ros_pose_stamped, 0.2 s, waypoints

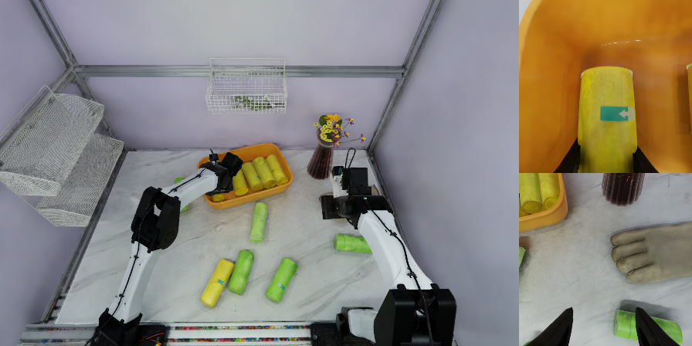R 336 -296 167, 55 4 -83, 7 -100 0, 58. L 516 110 32, 50 29 -82, 31 -94 -15, 36. Camera -114 -58 883, 63 -1 -77, -1 -100 0
right_pose: {position: {x: 0.3357, y: -0.2962, z: 0.1674}, orientation: {x: -0.957, y: -0.036, z: -0.289, w: 0.009}}
right_gripper: {position: 0.0575}
left_pose: {position: {x: 0.5164, y: 0.1097, z: 0.0319}, orientation: {x: -0.945, y: -0.128, z: -0.278, w: 0.117}}
left_gripper: {position: 0.0360}

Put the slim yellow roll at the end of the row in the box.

right_pose: {position: {x: 0.3355, y: -0.2963, z: 0.1670}, orientation: {x: -0.957, y: -0.039, z: -0.288, w: 0.010}}
right_gripper: {position: 0.0574}
left_pose: {position: {x: 0.5184, y: 0.1042, z: 0.0385}, orientation: {x: -0.944, y: -0.128, z: -0.279, w: 0.117}}
left_gripper: {position: 0.0505}
